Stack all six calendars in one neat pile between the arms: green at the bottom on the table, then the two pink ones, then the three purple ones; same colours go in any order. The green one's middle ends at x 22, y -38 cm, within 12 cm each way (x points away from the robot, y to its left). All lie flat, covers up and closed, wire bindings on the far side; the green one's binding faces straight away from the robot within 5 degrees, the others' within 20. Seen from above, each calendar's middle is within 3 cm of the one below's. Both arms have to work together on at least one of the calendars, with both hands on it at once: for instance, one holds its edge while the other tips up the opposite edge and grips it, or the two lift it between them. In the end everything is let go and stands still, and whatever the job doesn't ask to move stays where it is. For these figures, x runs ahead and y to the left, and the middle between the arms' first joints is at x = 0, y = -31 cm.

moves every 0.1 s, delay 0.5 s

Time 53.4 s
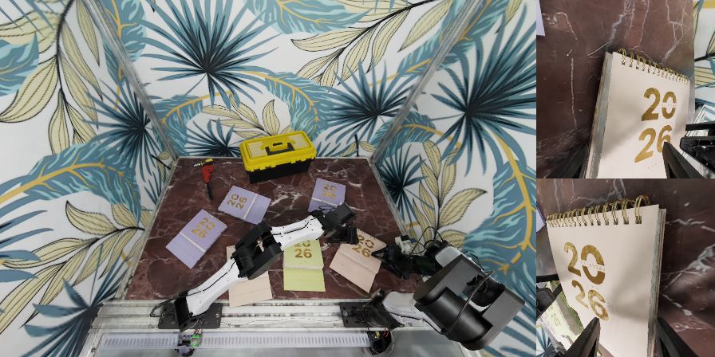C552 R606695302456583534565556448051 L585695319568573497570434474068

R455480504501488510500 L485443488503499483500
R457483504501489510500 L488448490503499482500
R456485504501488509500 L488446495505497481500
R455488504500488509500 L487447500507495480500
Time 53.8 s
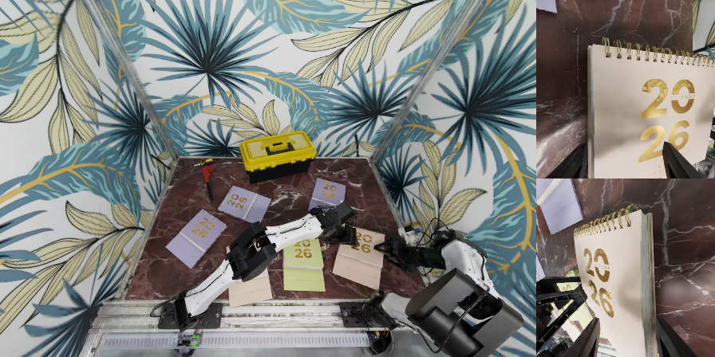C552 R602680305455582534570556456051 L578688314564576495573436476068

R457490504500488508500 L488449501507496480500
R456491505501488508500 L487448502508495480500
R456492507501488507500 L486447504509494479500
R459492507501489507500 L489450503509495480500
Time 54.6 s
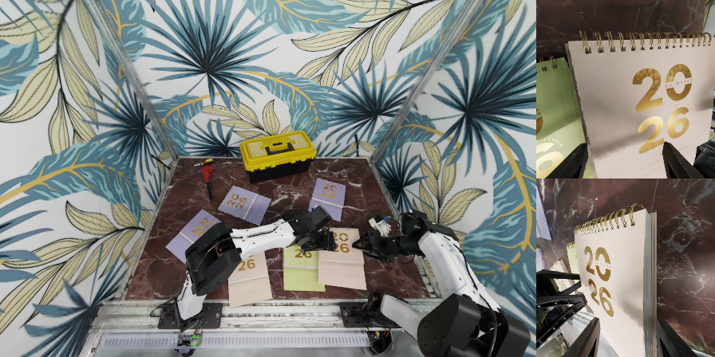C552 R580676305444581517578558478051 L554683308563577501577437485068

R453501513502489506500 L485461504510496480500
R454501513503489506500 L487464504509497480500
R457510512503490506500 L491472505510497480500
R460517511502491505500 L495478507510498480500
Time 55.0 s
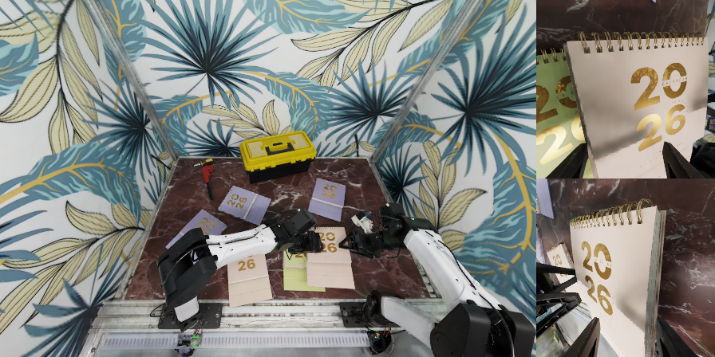C552 R568676306442581507580559490051 L542681306564577507577437490068

R467517509503492505500 L502478508510499481500
R475517509503495505500 L510480509510500482500
R482514511505497505500 L515482510509501483500
R488512512505502504500 L514488508508506485500
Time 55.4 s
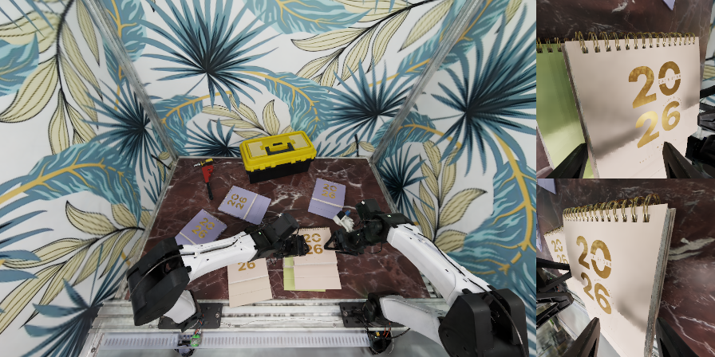C552 R556679305441580497581559499051 L529682304564576512577436494068

R490509510505505503500 L512493507506509489500
R492504510506507503500 L511497505505512491500
R492500510506507503500 L509501503504512494500
R495496511507505502500 L505499501503509495500
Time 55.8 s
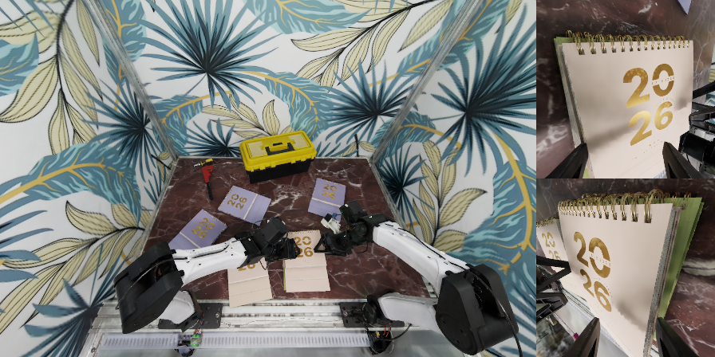C552 R549686305441581491581559502051 L523687304565575515576435496068

R497495512506502501500 L501501500502506497500
R499495512506501500500 L497502500502504499500
R501497512506500499500 L495503500501502500500
R503497511506500498500 L492505500501501501500
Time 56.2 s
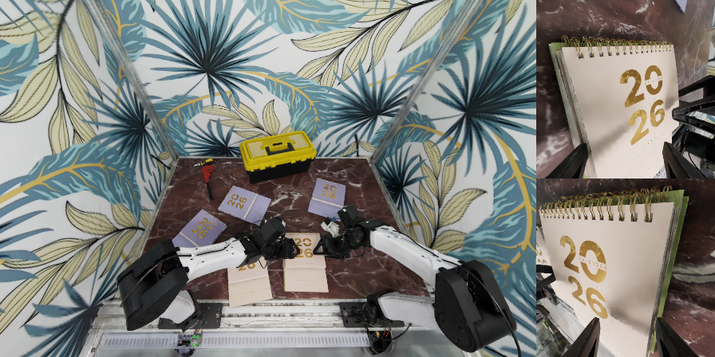C552 R549691304443582493582557497051 L524688304567573514574433492068

R505498511506501497500 L489506500500500502500
R505498510506500497500 L489506499
R504498510505500497500 L489506498
R504499509505500498500 L491506498
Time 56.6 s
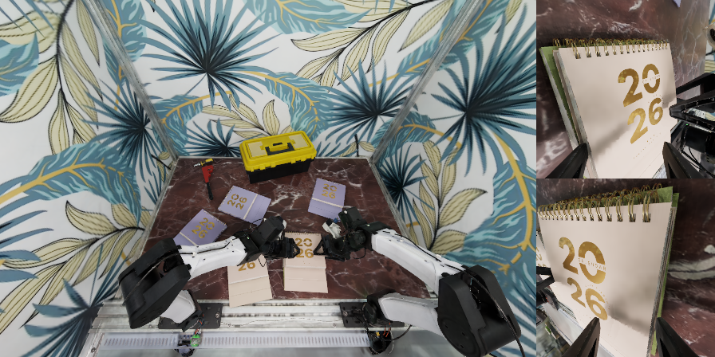C552 R550692304443582495582557494051 L524688305569571511572432488068

R504499509505500498500 L492504498
R504499509505500498500 L493504498
R503499508505499498500 L493504499
R502499508504499498500 L495502499
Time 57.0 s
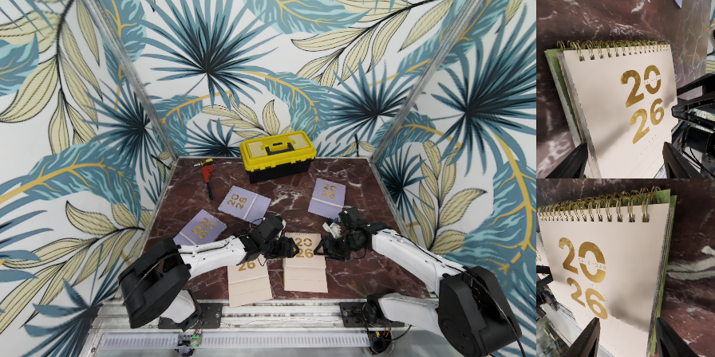C552 R550692304443582496582556494051 L523689305569572511573432488068

R501498507504500498500 L498498500
R500498507503500499500 L500496500
R500497506 L501495501
R499497504 L502495501
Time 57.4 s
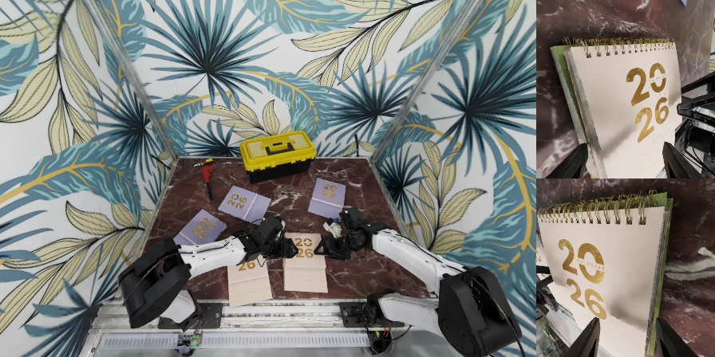C552 R551692305444583497583556494051 L522690305568573510574433488068

R499498502 L502497501
L502498500
L501498500
hold
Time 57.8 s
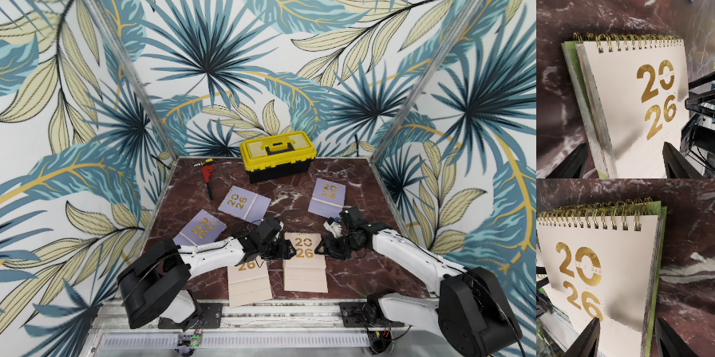C552 R551692306445584498584554496051 L521691304567573510574434488068

hold
hold
hold
hold
R505498500 L496497501
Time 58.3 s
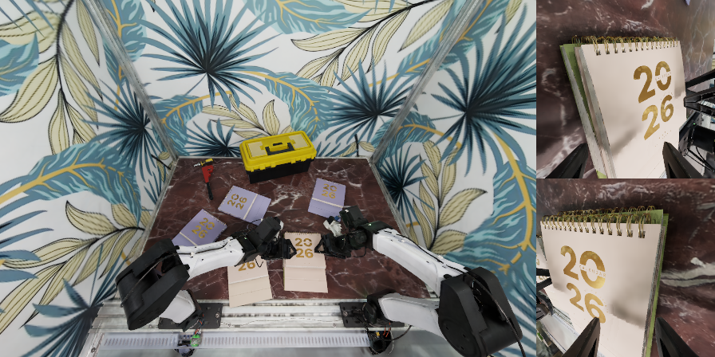C552 R551691307445584499584555497051 L521690305568573511574434488068

R509496500 L491494501
R512491499 L489490501
R511488496 L487490499
R501481493 L481497494498500503500
R491475491498497500500 L474502491496499504500
R477476489497496499500 L466506488495498505495
R466480487496495498500 L461508486494497506495
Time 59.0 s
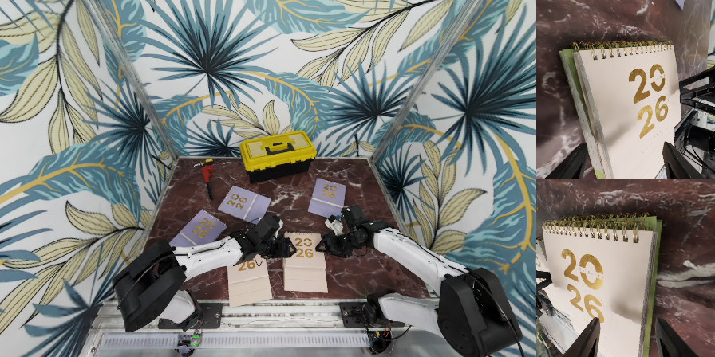C552 R553691308446584501584554496051 L520688306569571512572432487068

R464487486495497497500 L461508486494497506500
R464494489495499495500 L460508485493497507500
R463499492495501494500 L459508485493497507500
R460502495496501494500 L458509483492497507500
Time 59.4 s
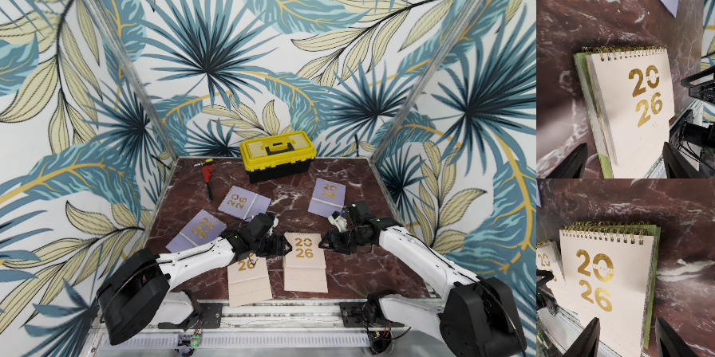C552 R554685309445584503584555498051 L516684306570570513572431488068

R472504499497502495500 L468510484493499506500
R471504501499502496505 L468511483492499506492
R467505501499502496505 L466511483492499506492
R458506499500499496500 L459510482491498506495
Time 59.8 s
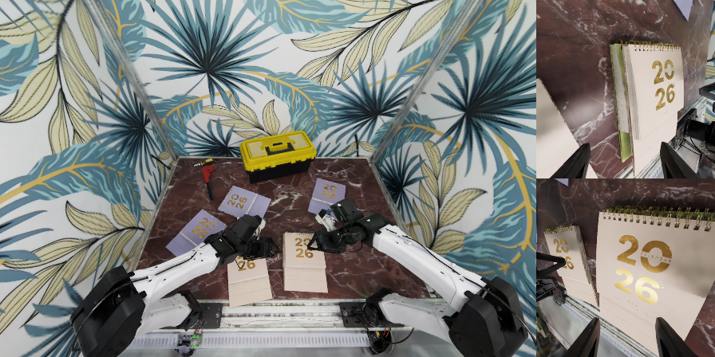C552 R540678305446584498584554507051 L504684303567573515574433494064

R468506501500500497500 L469508483493500505500
R469510502500501496500 L470509481492500506500
R467514501500501496500 L468511479491500506500
R458517498500499496500 L461512479490498506500
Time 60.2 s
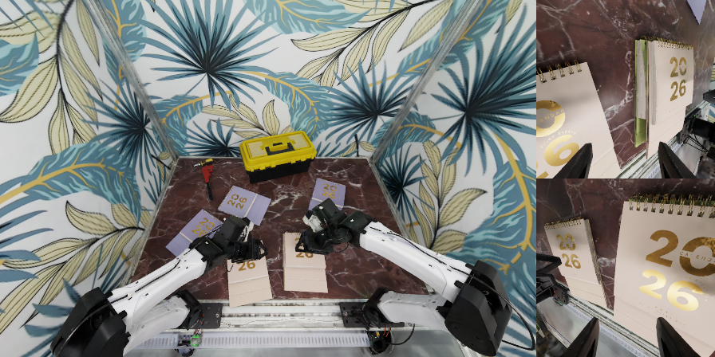C552 R530677303450586494586550508054 L493684301564575516576435500058

R469515499500499497500 L470510480491500505500
R474517501501500497505 L474511479491502504494
R477517502501501497505 L477511479491502503493
R475519500501500497500 L476511481492501503500
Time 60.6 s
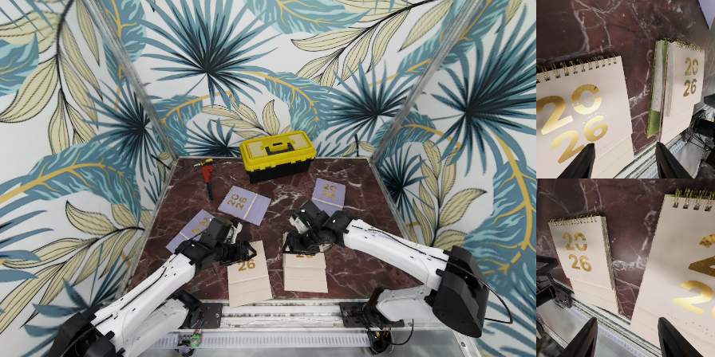C552 R518678302453588493587548511055 L483684300561577517578437505056

R477519499 L481510481492502503500
R482516500501500498500 L486508482493503502500
R486514501 L490509483493503501500
R488513501 L492510484493502501500
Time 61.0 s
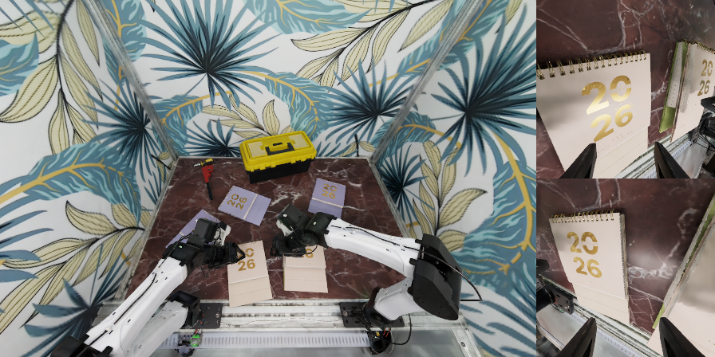C552 R509682301455589491588546513057 L475685298558579517579440510053

R489513500500500498500 L494510485494502501500
R490513500 L494509487494502500500
R490513500 L495509488494501500500
R491514499 L495509489494501500500
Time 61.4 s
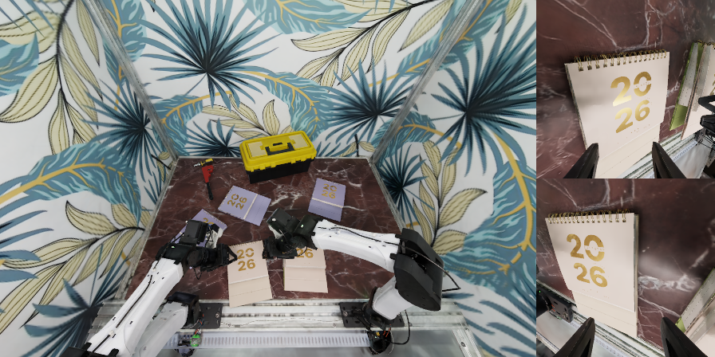C552 R502686300457590490588544515060 L467687296556581516581442514049

R493513498 L497508488494501500500
R494511499 L498506489494501500500
R496508500 L500505489494501500500
R497508500 L500504489494501499500
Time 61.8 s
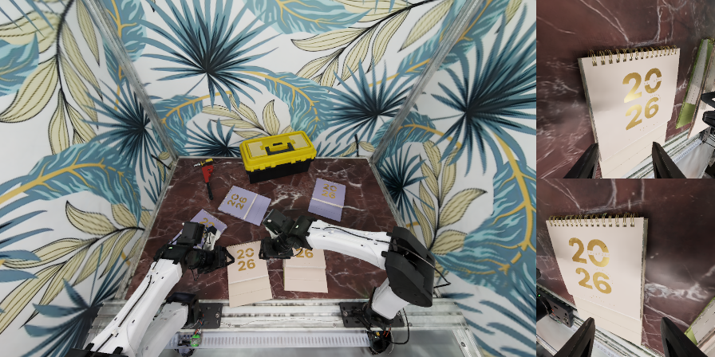C552 R499688300457590490588544516060 L465689295555582516581443514049

R498508499 L500504489494501499500
R498509499 L501504489493501499500
R499508499 L501504491494501500500
R499505499 L501503494496501500500
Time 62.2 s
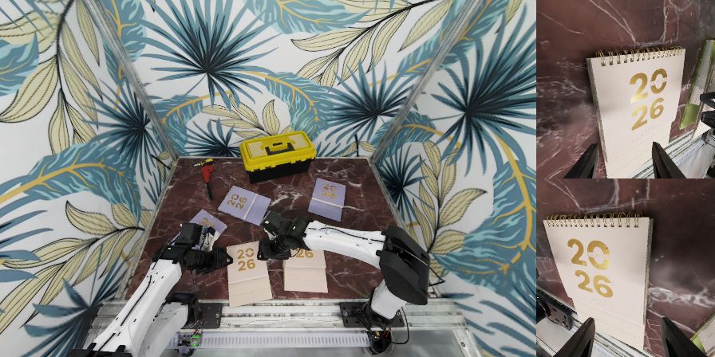C552 R498690300457590490589544516060 L464690294554582516581444514049

L501501496
hold
hold
hold
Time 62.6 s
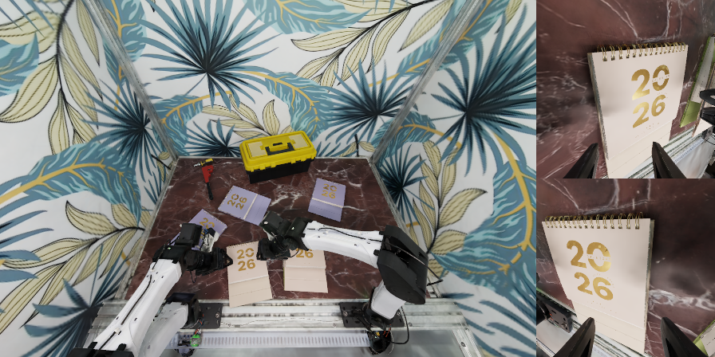C552 R497691300458590490589543516060 L463690293555583513581444515049

R496500498500498500500 L501502498
R491501495500496500500 L502505495500501500500
R493508495500497499500 L502510495
R498516495499497498500 L502513498
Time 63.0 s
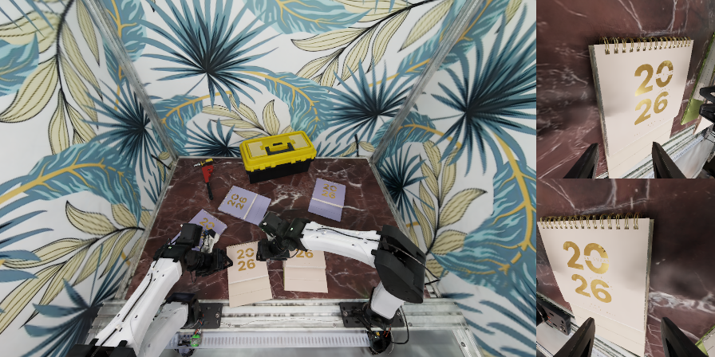C552 R497691300458590491589543515060 L463691292555583511581444516049

R503519497 L501513502
R505520498 L501512505
R506520497499499498500 L501510506
R506520496 L502510507
R503519496 L504509507
R502517496 L505507507501499500500
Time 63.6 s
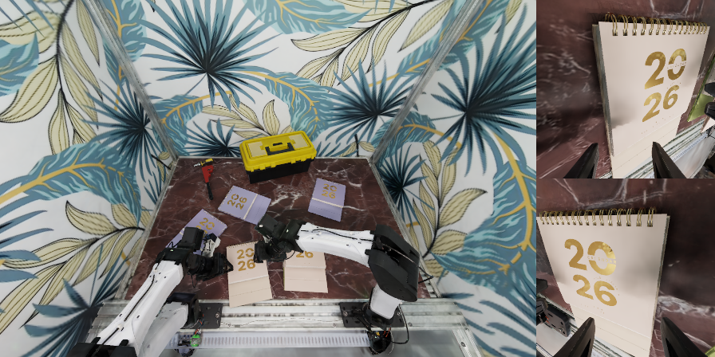C552 R494693299459591490589542517060 L464695288555583508581444517049

R502514496 L504505507
R501511495 L504505506
R500512494498500497500 L505505505
R500511494498500497500 L505505504
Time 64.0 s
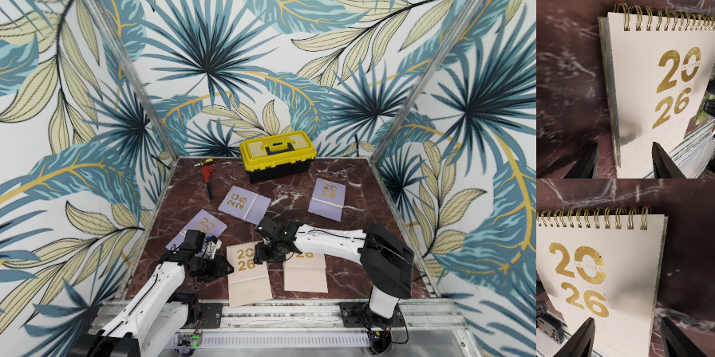C552 R494698299460591489589542517060 L464698288555583508581444516049

R499511494498500496500 L503504504500497503500
R501511494498499497500 L501504503500497503500
R501511494498499497500 L501504503
R501511495 L501503503
